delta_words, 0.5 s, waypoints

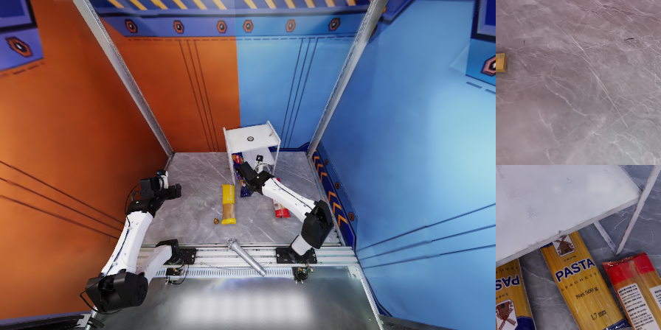R 56 649 482, 21 61 76, 97 -3 -25, 59. L -414 679 409, -11 69 72, 99 0 15, 87. Camera 890, 0 76 65, 100 1 0

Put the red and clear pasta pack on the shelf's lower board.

R right 120 down 100 near 132 tipnear 7 ccw 16 tipleft 2 open 1 L right 0 open 1
